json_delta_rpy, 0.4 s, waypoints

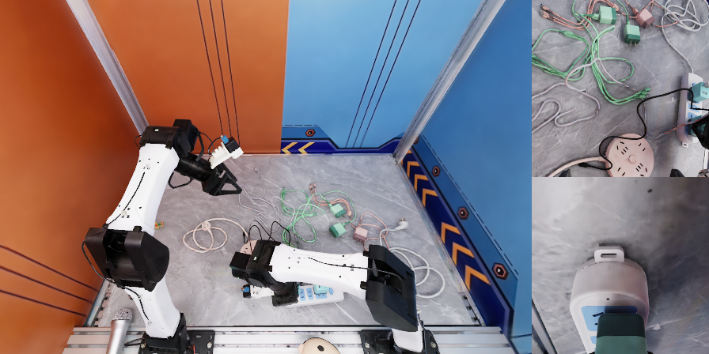R 127 -11 67, 3 -33 -94, 99 10 0, 25. L 350 148 282, 5 -75 -66, -89 -33 32, 57. Camera -56 58 793, 65 0 -76, 0 -100 0

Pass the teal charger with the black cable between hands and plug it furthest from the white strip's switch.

{"right": {"position": {"x": 0.5, "y": 3.5, "z": -9.9}, "rotation": {"roll": -0.1, "pitch": 0.2, "yaw": -0.2}, "grip": 0.00}, "left": {"position": {"x": -0.1, "y": -0.4, "z": 0.0}, "rotation": {"roll": -0.1, "pitch": 0.2, "yaw": 0.1}, "grip": 0.59}}
